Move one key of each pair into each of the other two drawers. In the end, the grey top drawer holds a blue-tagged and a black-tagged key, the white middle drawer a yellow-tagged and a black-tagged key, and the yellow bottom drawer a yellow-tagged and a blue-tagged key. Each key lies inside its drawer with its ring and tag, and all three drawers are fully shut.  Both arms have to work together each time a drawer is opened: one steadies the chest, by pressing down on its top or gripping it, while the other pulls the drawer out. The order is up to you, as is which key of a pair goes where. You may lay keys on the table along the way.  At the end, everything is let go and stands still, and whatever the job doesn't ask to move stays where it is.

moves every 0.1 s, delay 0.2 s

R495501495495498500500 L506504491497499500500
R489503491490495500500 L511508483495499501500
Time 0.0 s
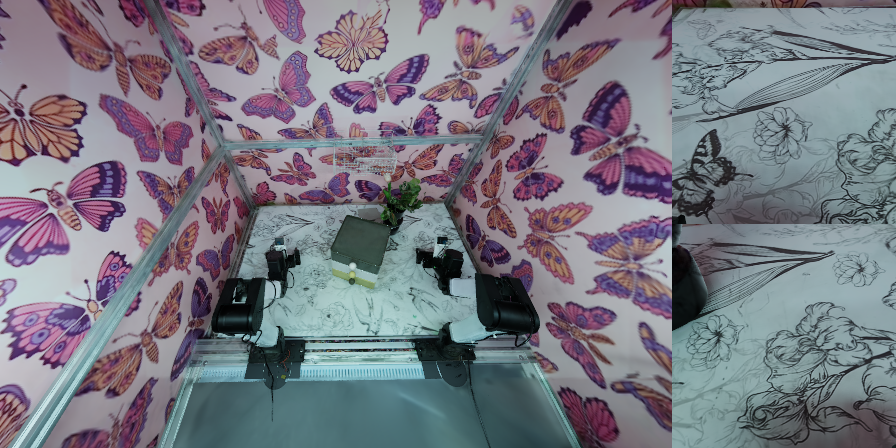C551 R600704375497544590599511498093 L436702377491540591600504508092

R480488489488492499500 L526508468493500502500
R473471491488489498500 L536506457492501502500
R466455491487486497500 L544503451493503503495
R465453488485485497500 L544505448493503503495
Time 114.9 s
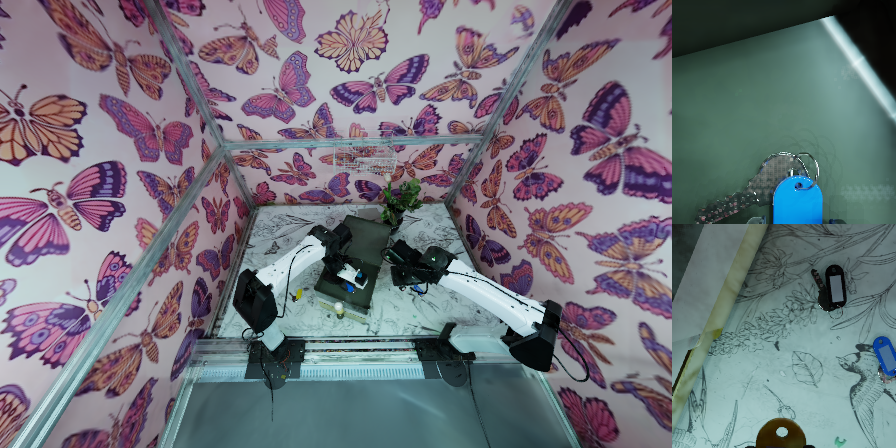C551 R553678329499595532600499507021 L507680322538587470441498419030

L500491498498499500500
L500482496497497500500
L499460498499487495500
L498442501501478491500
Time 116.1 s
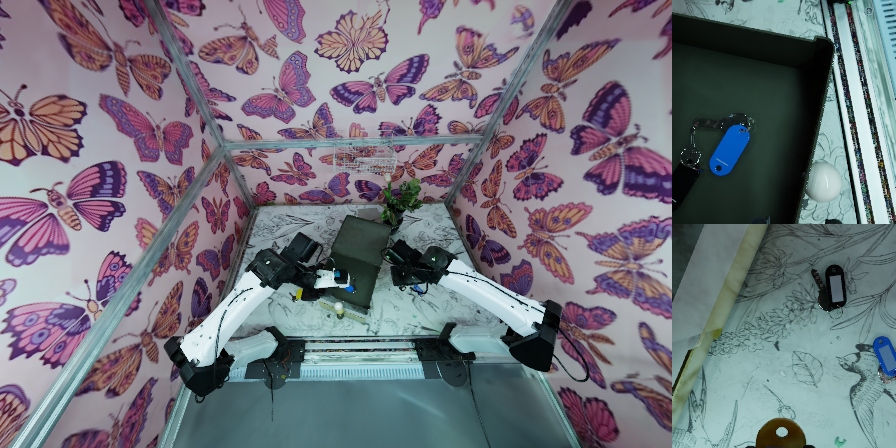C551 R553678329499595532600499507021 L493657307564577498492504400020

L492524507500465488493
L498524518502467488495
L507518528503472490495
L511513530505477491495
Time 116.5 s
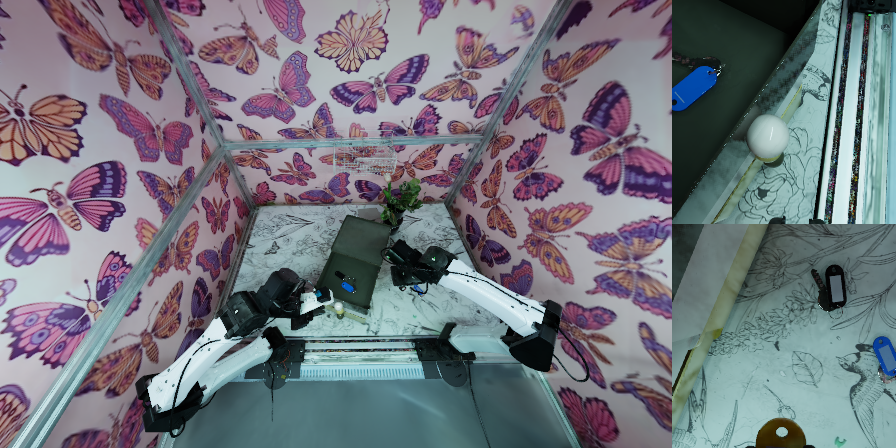C551 R553678329499595532600499507021 L486666297570570514520500402007

L512504528506484493500
L511501525506490495500
L509495521506493495500
L508492517506495496500
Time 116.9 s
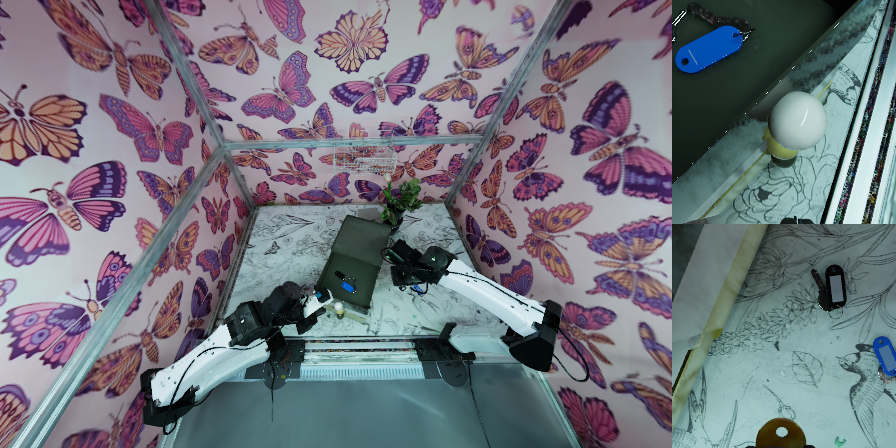C551 R553678329499595532600499507021 L486675300568569524536497407000

L507491515505496496506
L506491515505496497500
L506491514505496497500
L506491513505497497500
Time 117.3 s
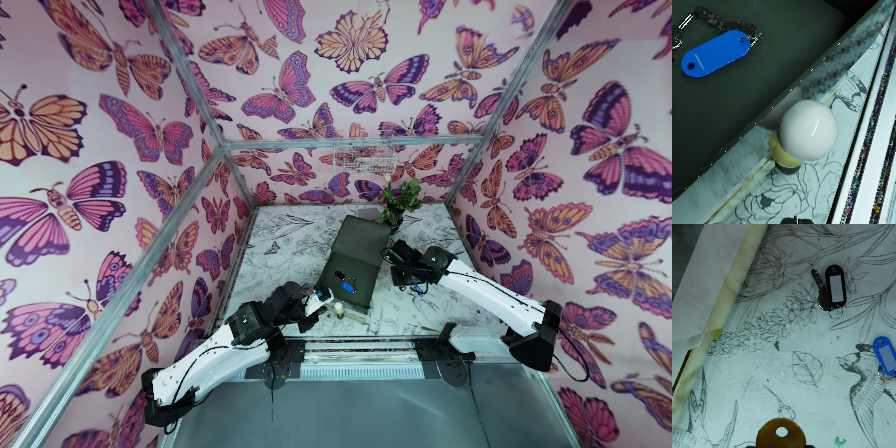C551 R553678329499595532600499507021 L487675301569568526538497407000

L506492512505497498500
L504494509504497498500
L502496506503498499500
L501497502
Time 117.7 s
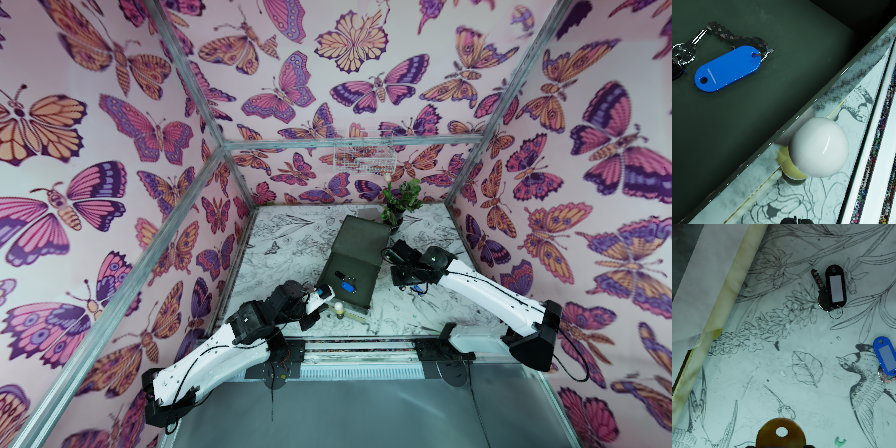C551 R553678329499595532600499507021 L488674303569566529539499408000

hold
hold
hold
hold
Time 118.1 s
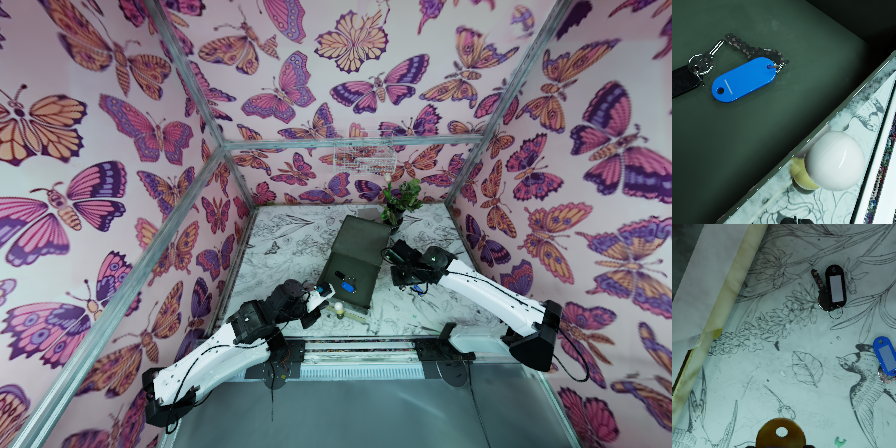C551 R553678329499595532600499507021 L488673305569565532541501409000

hold
L504498504500502499500
L509495509501504497500
L512495517501504497500
L515494523502504497500
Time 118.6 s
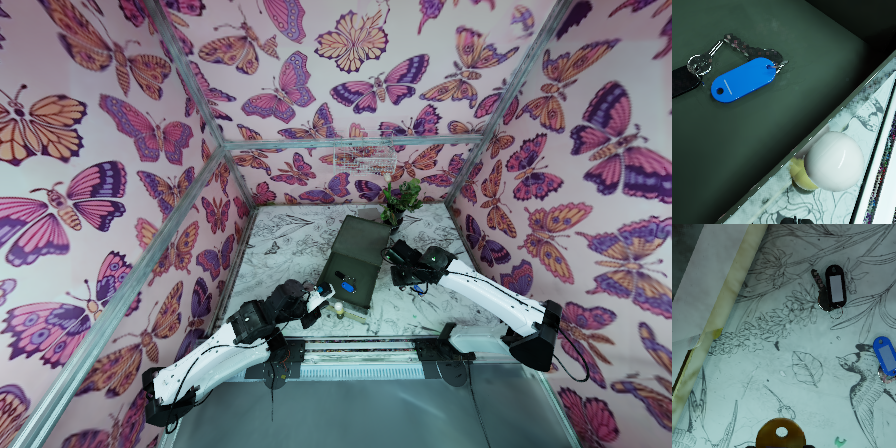C551 R553678329499595532600499507021 L489673306569565532541500409000

L518492532503505497500
L522489541505505497500
L524487549506504496500
L524486551506504496500
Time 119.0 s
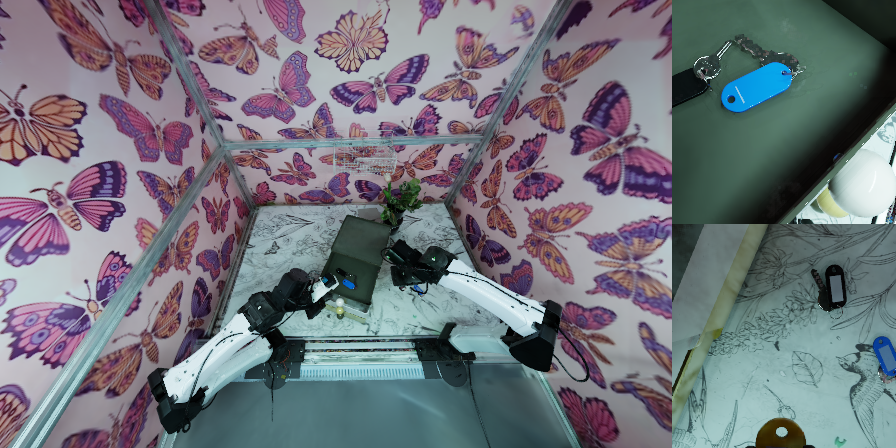C551 R553678329499595532600499507021 L492675313568566530542498409000

L523486552506504496500
L523485552507504496500
L521485547507504496500
L519486543506503496500
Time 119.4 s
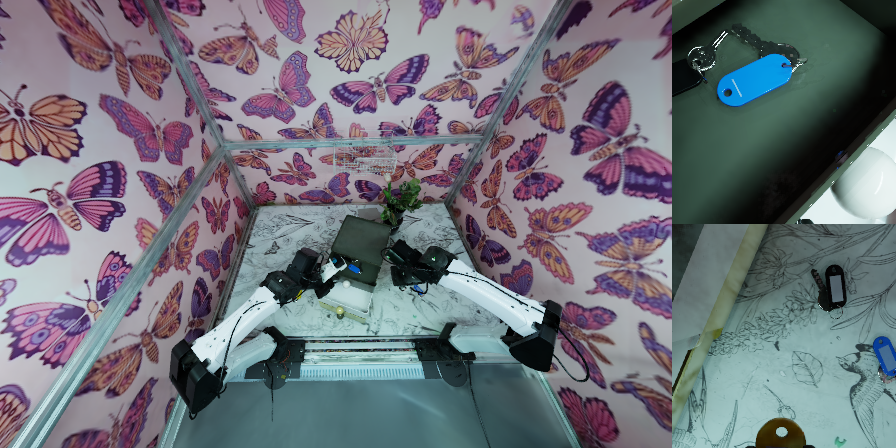C551 R553678329499595532600499507021 L498677329567568529542497409000

L515487534505503496500
L512488529504502497500
L508491521504502498500
L505493517503501499500
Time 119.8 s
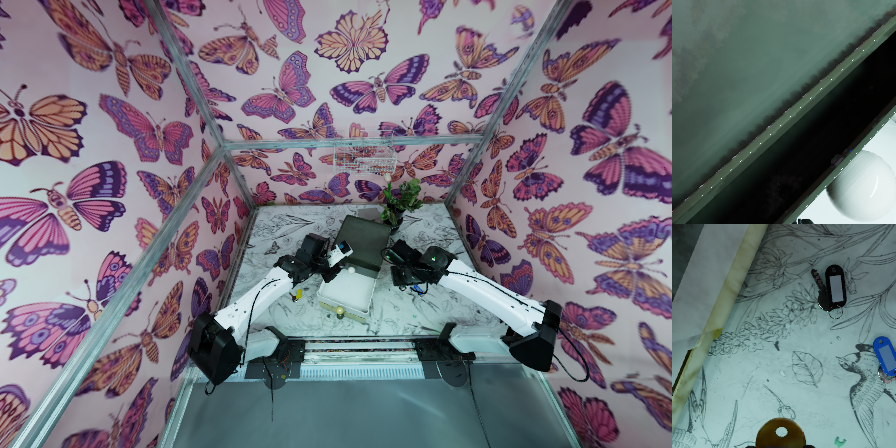C551 R553678329499595532600499507021 L503676341568567529542498409000

L502494512
L501494509
L501494507
L501494506
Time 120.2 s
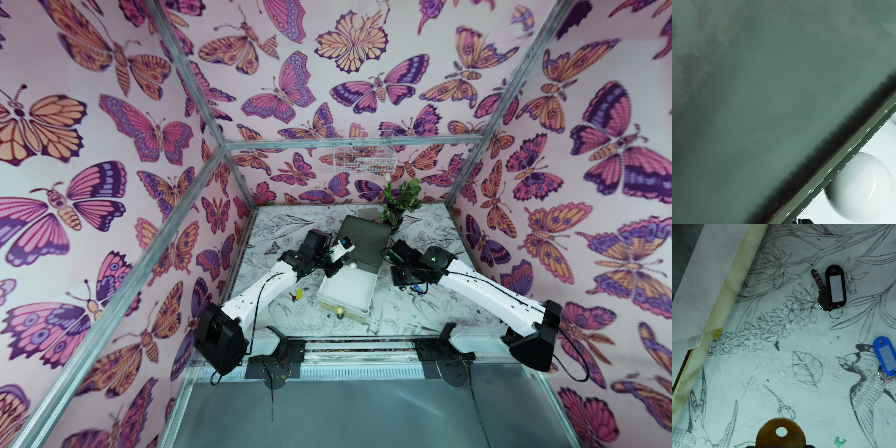C551 R553678329499595532600499507021 L505676345568567530542498409000

L501494506
L501494505
L501494505
L501495504
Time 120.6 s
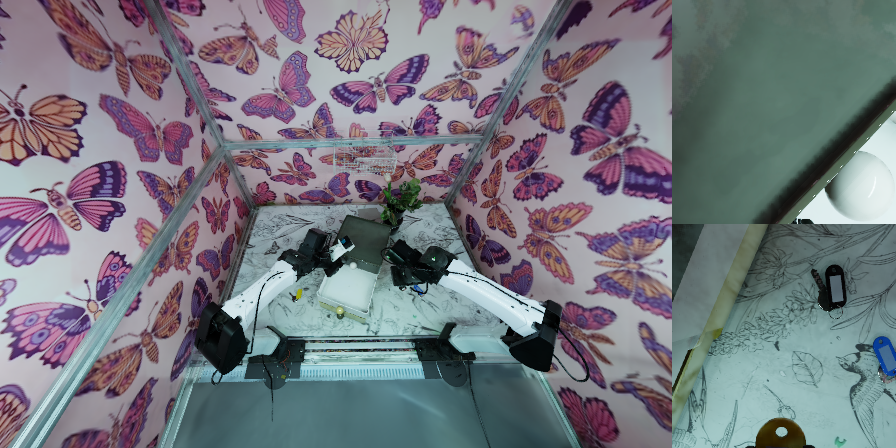C551 R553678329499595532600499507021 L505675345568567529541498409000

L500496503
L500497503
L500497502
L500497502
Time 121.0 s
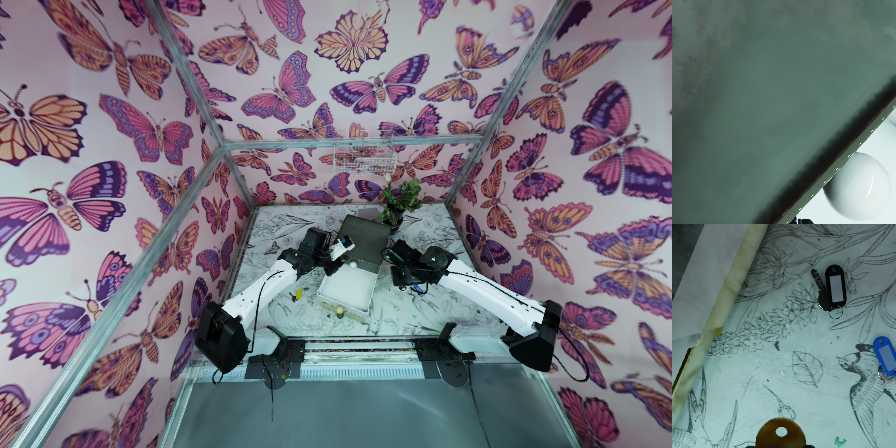C551 R553678329499595532600499507020 L505675346569567529540499408000

L500498502
L500498502
L500498502
L500498502
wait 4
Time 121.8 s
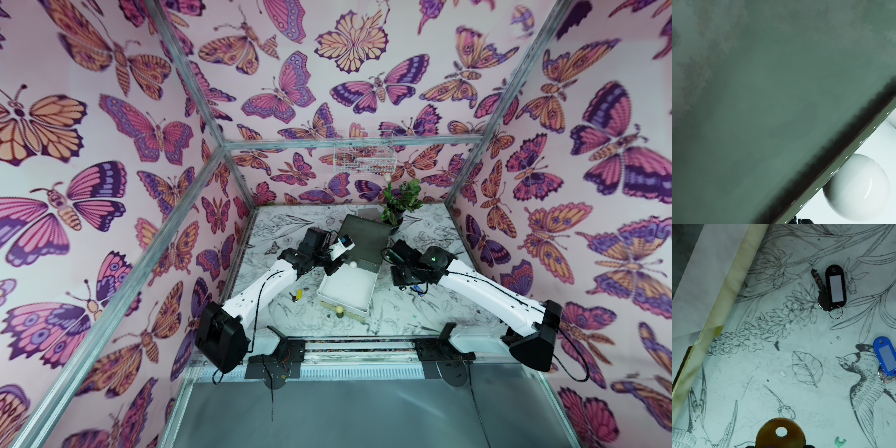C551 R553678329499595532600499507020 L505674346569566530540499408000

R499500501501499500500 L495500491499499501500
R498500501 L490500482497498502500
R488498498501491500500 L482497470497498502514
R478496495502484500500 L476499458495498503505
R458493488503469499500 L469511461491497506513
R443491484503458498500 L465522470488496508511
R432491486502451497500 L457534495484491511526
